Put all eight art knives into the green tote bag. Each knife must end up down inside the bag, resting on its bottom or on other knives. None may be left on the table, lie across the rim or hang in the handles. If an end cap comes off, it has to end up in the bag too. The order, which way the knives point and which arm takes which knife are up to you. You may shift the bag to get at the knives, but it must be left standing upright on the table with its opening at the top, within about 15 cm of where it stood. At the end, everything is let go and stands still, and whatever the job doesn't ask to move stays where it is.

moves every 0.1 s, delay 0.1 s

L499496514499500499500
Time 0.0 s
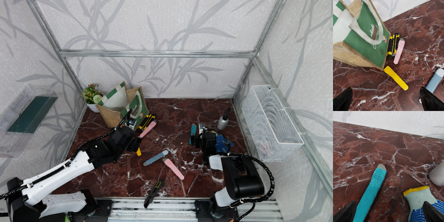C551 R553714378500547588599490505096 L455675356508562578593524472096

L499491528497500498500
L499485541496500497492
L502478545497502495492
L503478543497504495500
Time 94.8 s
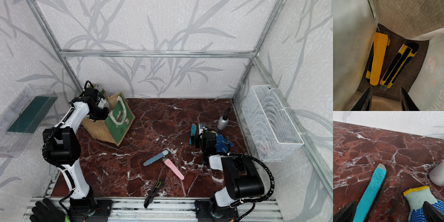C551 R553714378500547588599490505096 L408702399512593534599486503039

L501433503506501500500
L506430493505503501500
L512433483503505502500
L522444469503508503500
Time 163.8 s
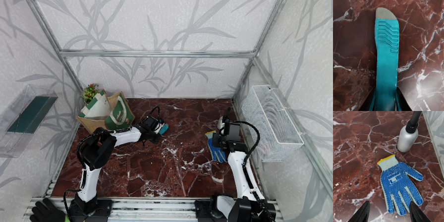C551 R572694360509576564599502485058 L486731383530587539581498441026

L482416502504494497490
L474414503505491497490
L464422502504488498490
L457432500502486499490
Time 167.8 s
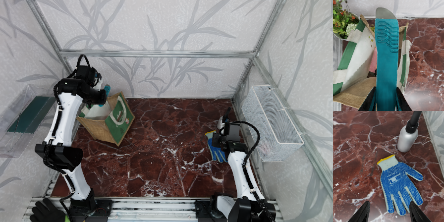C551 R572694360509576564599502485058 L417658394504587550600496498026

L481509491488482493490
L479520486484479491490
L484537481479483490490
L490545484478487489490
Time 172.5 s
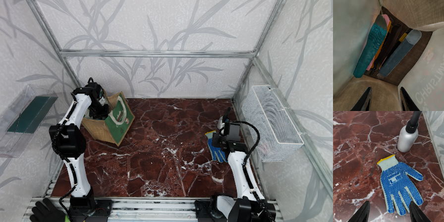C551 R572694360509576564599502485058 L409697396508598517599489513040

L491413495521505508500
L495419476520505507513
L498424462520505507513
L501437456520504506538
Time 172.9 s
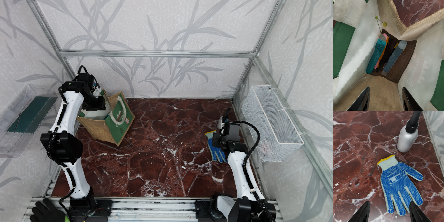C551 R572694360509576564599502485058 L408676394506594533600492505049

L502450459520503505531
L503464469519503505516
L501473483516502504500
L500476490516501504508
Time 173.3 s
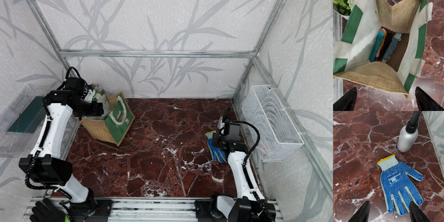C551 R572694360509576564599502485058 L409664378505590544600494500083

L500477492515500503508
L500478490515500503500
L500475491515500502500
L499476494514500502500
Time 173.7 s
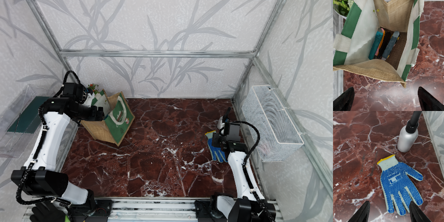C551 R572694360509576564599502485058 L411663373505587549600496498090

L498478496513500502500
L499480497512500502500
L499481497512500502500
L499480497512499502500
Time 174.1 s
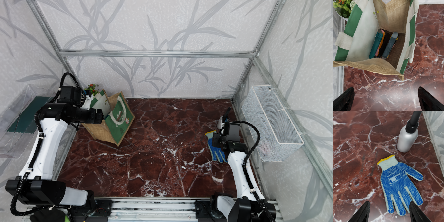C551 R572694360509576564599502485058 L411662370505585553600496497090

L498479498512499502500
L497480500511499502500
L497482502510499502500
L497483504509499502500
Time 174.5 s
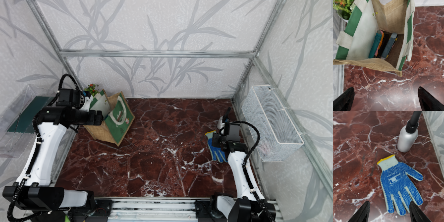C551 R572694360509576564599502485058 L412661368505583555600496496090

L497484504508498501500
L496483504508498501500
L496483504508498501500
L497484503508498501500
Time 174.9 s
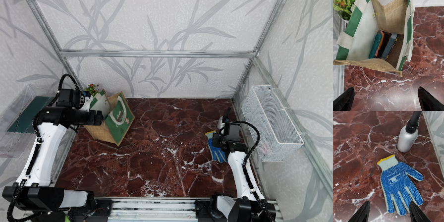C551 R572694360509576564599502485058 L412660368505583556600497496090

L497486502507499501500
L498491502504499501500
L499497502
L500501502
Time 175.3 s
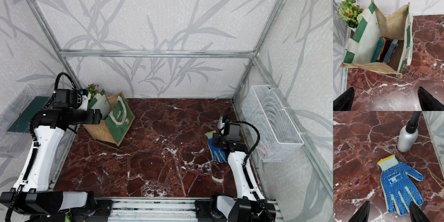C551 R572694360509576564599502485058 L411656369504579562600498496090

L500501502
L500501502
L501501502
L501501501
hold
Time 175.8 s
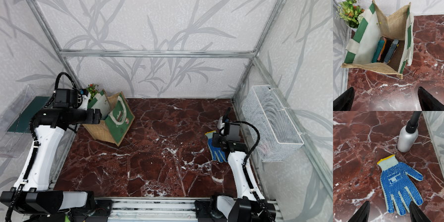C551 R572694360509576564599502485058 L411656369503579561600499497090

hold
hold
hold
hold
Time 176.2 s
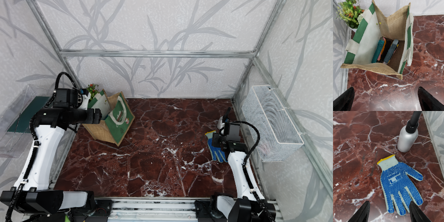C551 R572694360509576564599502485058 L411656369503579562600499497090

hold
hold
hold
hold
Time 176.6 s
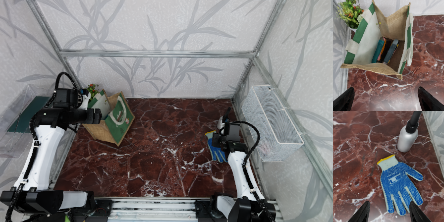C551 R572694360509576564599502485058 L411656369503579562600499497090

hold
hold
hold
hold
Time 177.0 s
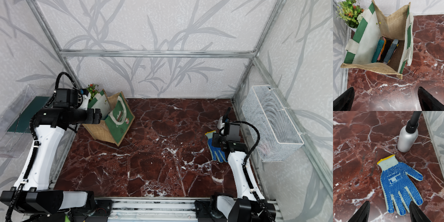C551 R572694360509576564599502485058 L411656369503579561600498497090

done
